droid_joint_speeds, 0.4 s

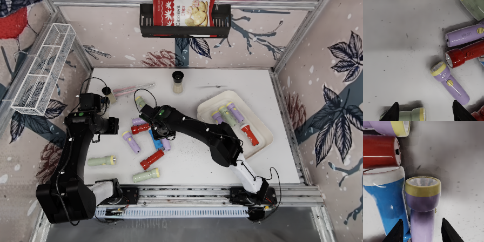R joints 58 135 118 -65 7 40, 277 101 57, 17 5 -99, 30 -95 1, 45. L joints 7 71 58 -57 4 7, 266 330 152, 33 -1 -94, 0 -100 1, 61. Camera -90 32 911, 46 -2 -89, 0 -100 2

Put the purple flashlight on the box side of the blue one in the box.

[0.00, 0.02, -0.14, 0.08, 0.00, 0.01, 0.52, 0.00, 0.00, 0.00, 0.00, 0.00, 0.00, 0.34]
